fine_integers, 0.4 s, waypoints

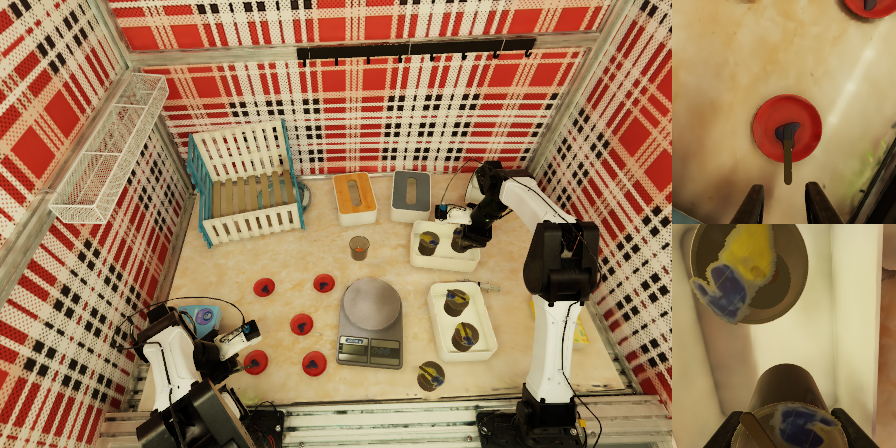R 462 -256 68, 8 20 -98, 97 -24 3, 53. L 127 321 57, 19 -35 -92, -87 -50 1, 25. Camera -128 67 885, 62 3 -79, 1 -100 -3
46183,-25598,6823,-23687,-18684,-2812,5299,12726,32115,5740,24930,-14432,5146,2493

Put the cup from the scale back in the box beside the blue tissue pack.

45379,-25388,5202,-23437,-18269,-2691,4737,12790,32094,5765,24989,-14549,5236,2526
